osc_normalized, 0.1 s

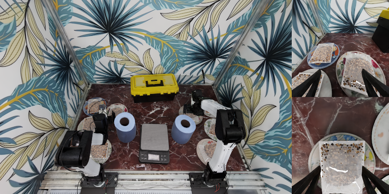R 434 -295 27, 31 -5 -95, -15 -99 0, 94. L 388 329 84, 91 18 -37, 17 -98 -5, 94. Camera -97 54 880, 62 -1 -78, 0 -100 1

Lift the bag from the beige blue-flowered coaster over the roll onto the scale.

[0.002, -0.001, 0.004, 0.000, 0.000, 0.000, -1.00, 0.000, 0.000, 0.000, 0.000, 0.000, 0.000, -1.00]
